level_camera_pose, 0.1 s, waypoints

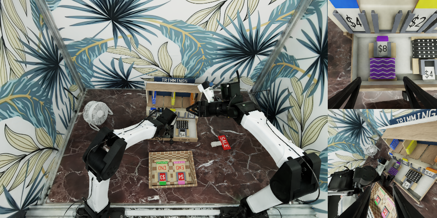R 135 617 489, -79 50 34, 61 61 51, 43. L -1 821 499, 4 88 48, 100 -2 -5, 87. Camera 879, 2 78 62, 100 -2 0
R534654372421550534561561551043 L500705375504588548600498495087

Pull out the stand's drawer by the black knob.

R534654372421551534561560552044 L501708378505587549600498494088
